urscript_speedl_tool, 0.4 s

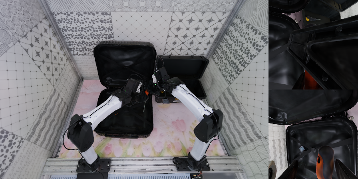R 85 648 516, -51 75 42, 81 59 -8, 64. L 77 666 460, 65 65 38, 75 -64 -18, 21. Camera 895, 0 78 62, 100 0 0

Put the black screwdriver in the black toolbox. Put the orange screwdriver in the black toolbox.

speedl(in_tool([0.001, 0.006, -0.001, -0.03, 0.01, 0.00]), a=5) # right
rq_move(253) # right
speedl(in_tool([0.003, -0.002, -0.001, 0.00, 0.00, 0.00]), a=5) # left
rq_move(255) # left
